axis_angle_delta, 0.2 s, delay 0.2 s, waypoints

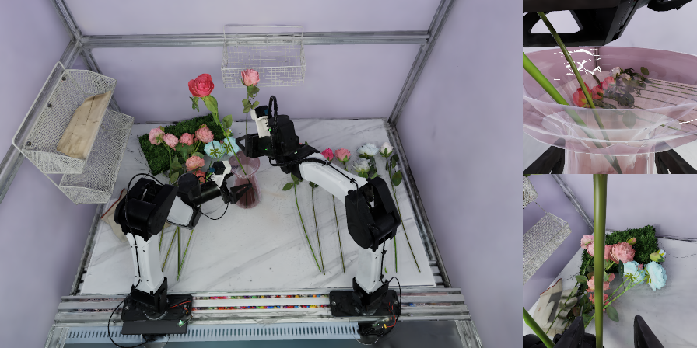R 449 44 236, 58 72 -39, 54 -69 -48, 40. L 371 51 142, 42 -91 0, -91 -42 1, 74. Camera -194 -6 994, 56 0 -83, -2 -100 -1

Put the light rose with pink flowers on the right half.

right position: 0.9 0.3 1.3; rotation: 0.34 -0.78 -0.53 2.3; gripper: 2.0
left gripper: 6.6
